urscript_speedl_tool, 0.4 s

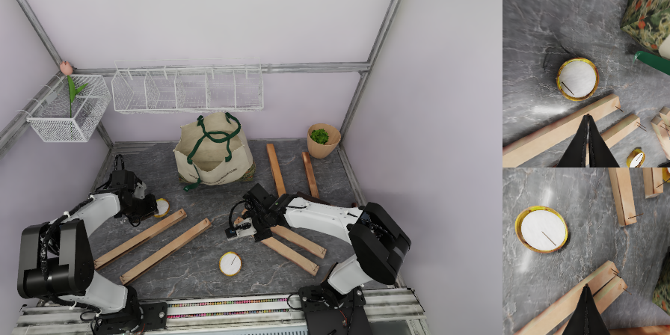R 1 774 350, -42 90 10, -36 -27 89, 0. L -344 784 431, 21 91 36, 89 -33 32, 0. Camera 855, 1 77 64, 100 -2 0

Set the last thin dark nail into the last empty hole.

speedl(in_tool([-0.048, 0.040, -0.022, -0.26, 0.42, 0.49]), a=5) # right
rq_move(255) # right
speedl(in_tool([-0.022, 0.020, -0.011, -0.31, 0.33, 0.56]), a=5) # left
rq_move(255) # left
